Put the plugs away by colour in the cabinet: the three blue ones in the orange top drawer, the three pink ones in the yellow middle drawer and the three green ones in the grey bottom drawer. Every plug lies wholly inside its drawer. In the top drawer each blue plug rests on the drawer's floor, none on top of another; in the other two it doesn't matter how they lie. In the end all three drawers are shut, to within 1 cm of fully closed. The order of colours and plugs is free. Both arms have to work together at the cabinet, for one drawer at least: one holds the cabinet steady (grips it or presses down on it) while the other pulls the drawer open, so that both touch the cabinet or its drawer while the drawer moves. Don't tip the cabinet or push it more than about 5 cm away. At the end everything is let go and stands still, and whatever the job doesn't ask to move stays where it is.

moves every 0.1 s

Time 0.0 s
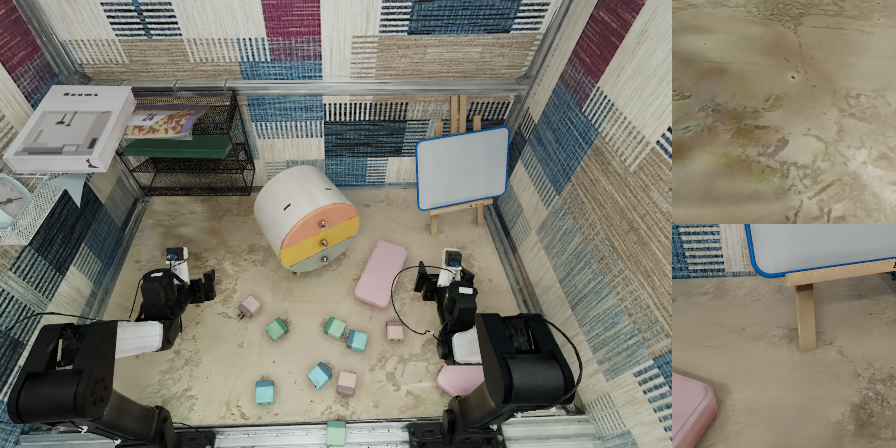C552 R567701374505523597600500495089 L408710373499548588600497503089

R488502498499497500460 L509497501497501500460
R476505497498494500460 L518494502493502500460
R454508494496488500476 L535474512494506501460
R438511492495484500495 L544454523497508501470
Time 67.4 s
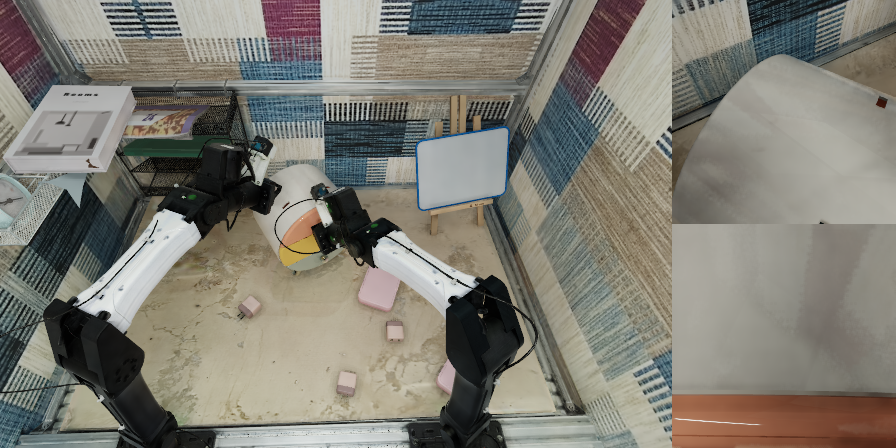C552 R492680385461568562584499554046 L466651394540555574588500452021

R497491504
R496490505502500502500
R496490505502500503500
R496489506503500503500
R499482501506500505500
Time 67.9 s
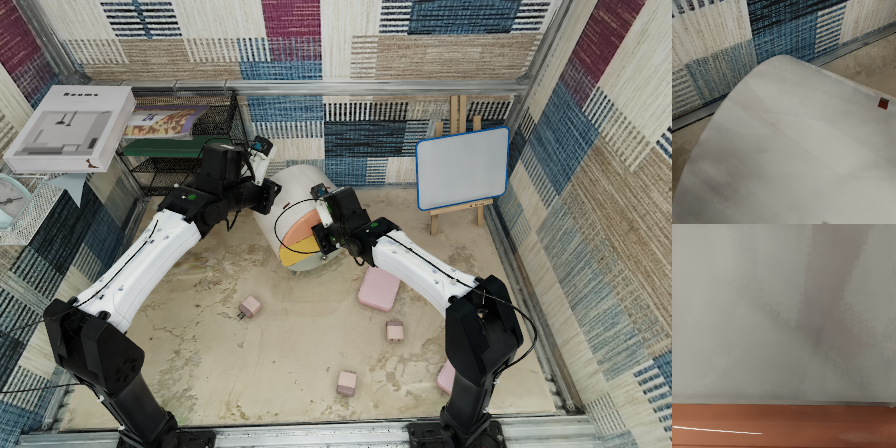C552 R492680385461568562584499554046 L466651394540555574588500452021

R502475496510500507500
R511480481518500513500 L499499500
R521485467525500517500 L499500500
R524497462532500521500 L506501507499498500500
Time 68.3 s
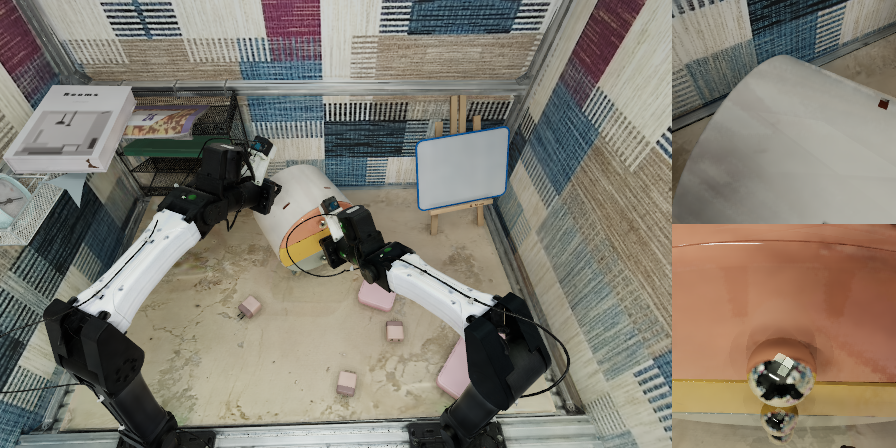C552 R498682377456557569584500554046 L466651394540554574588500452021

R519499470538500525500 L513503514498497500500
R511499483536500523500 L528505526498497501500
R508495489531500520500 L538511531496498501500
R504487496521500514500 L541512527496500501500
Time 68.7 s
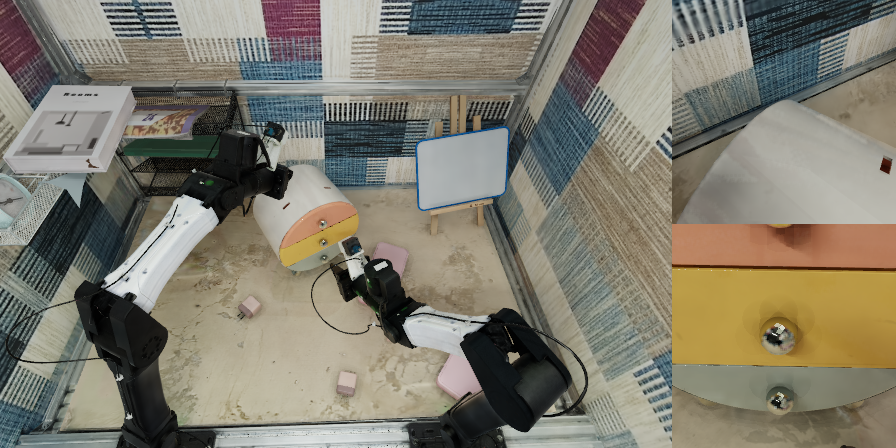C552 R503692370448531580584500554046 L475648404539552576589501454021

R502491497511500507500 L534511521497500501500
R501491497505500504500 L518509508497499501500
R501498496 L508506501497499501500
R503503495 L503506496496499501500
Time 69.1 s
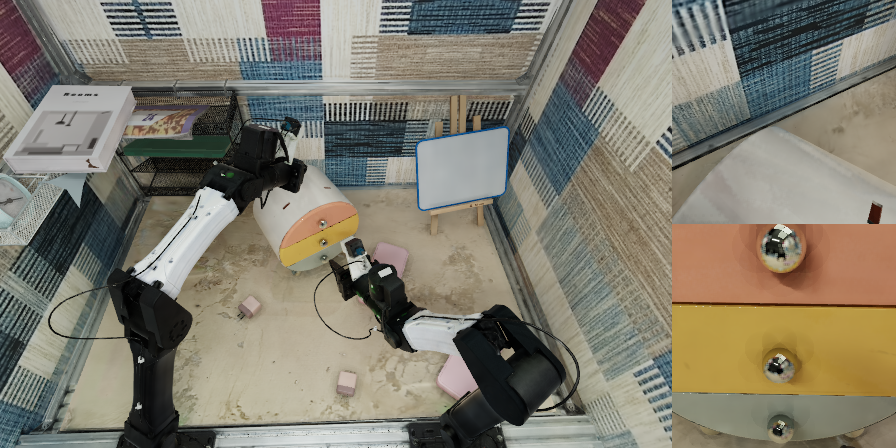C552 R502688370447522582584500555046 L480649409539552576589501454021

R503505495 L503506496497500501500
R503505495 L504509497497500501500
R503505495 L504512497496500501500
R503506495 L504511497496500501500
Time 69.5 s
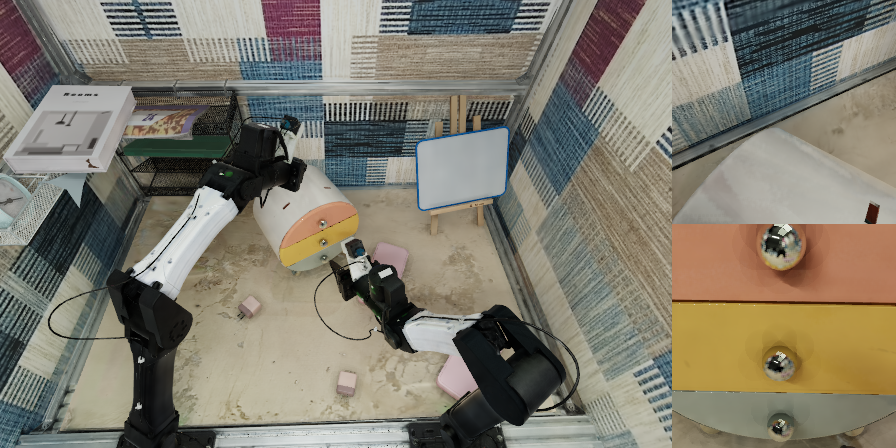C552 R502689370447523582584500555046 L480649408539552576589500454021

R503504496 L503510497497500501500
R501500498 L502506499
R501497499
R501496499
